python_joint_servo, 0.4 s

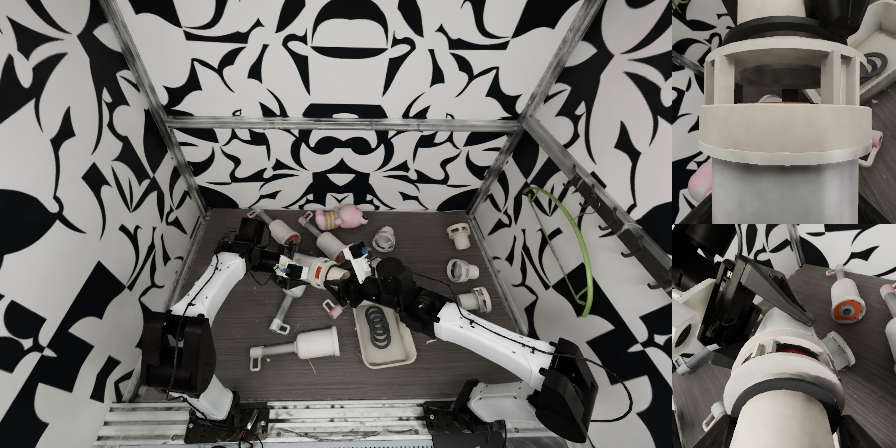R joints 46 78 55 -1 -10 17, 283 28 244, 51 76 -39, 70 -64 -32, 63. L joints -9 94 74 -43 60 103, 336 106 210, 9 -89 -45, -77 23 -60, 71. Camera -91 66 900, 65 -5 -76, -3 -100 4
right.servo_j([0.809, 1.361, 0.963, -0.010, -0.167, 0.295])
right.gripper.move(0.063)
left.servo_j([-0.151, 1.648, 1.296, -0.748, 1.042, 1.801])
left.gripper.move(0.071)

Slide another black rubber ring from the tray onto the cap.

right.servo_j([0.818, 1.379, 0.971, -0.006, -0.143, 0.308])
right.gripper.move(0.053)
left.servo_j([-0.149, 1.648, 1.296, -0.748, 1.041, 1.802])
left.gripper.move(0.057)
